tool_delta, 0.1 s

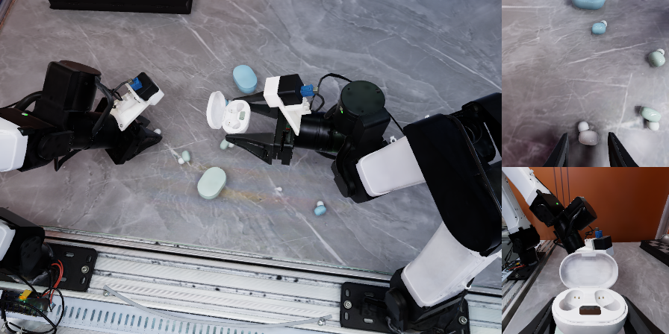R -17 554 337, -99 1 16, 16 -1 99, 59. L -186 668 383, 53 74 41, 61 0 -79, 36. Camera 701, 0 91 42, 100 0 0

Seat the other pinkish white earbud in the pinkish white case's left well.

R500500500500500500487 L493500510500500500499
